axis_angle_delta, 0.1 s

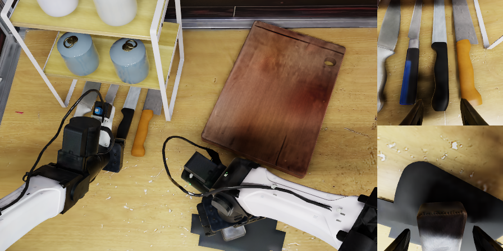R 179 -58 30, -1 -2 -100, 32 -95 1, 76. L 346 215 62, 68 -13 -73, -18 -98 0, 43. Camera -3 -5 855, 44 5 -90, 3 -100 -4

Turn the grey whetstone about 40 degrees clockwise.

right position: -0.1 -0.1 -0.6; rotation: 0.42 -0.40 -0.82 0.5; gripper: 7.6
left position: 0.0 0.0 0.0; gripper: 4.3
